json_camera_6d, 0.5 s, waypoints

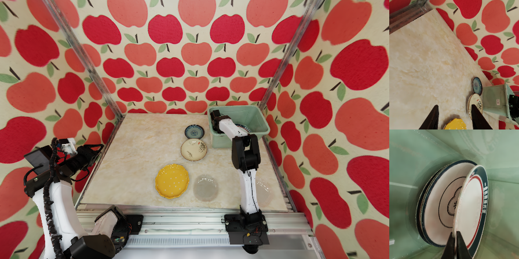R 246 20 904, 61 20 76, 67 -64 -37, 4. L -440 91 607, 14 -35 93, 60 -72 -36, 40. Camera 793, 0 -63 -77
{"right": {"position": [0.246, 0.020, 0.904], "rotation": [-0.416, -0.741, 0.527, 0.671, -0.642, -0.372], "gripper": 0.004}, "left": {"position": [-0.440, 0.091, 0.607], "rotation": [-0.790, -0.604, -0.109, 0.597, -0.716, -0.362], "gripper": 0.040}}

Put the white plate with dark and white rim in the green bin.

{"right": {"position": [0.242, 0.012, 0.900], "rotation": [-0.409, -0.780, 0.474, 0.704, -0.600, -0.380], "gripper": 0.000}, "left": {"position": [-0.440, 0.091, 0.607], "rotation": [-0.790, -0.604, -0.109, 0.597, -0.716, -0.363], "gripper": 0.040}}
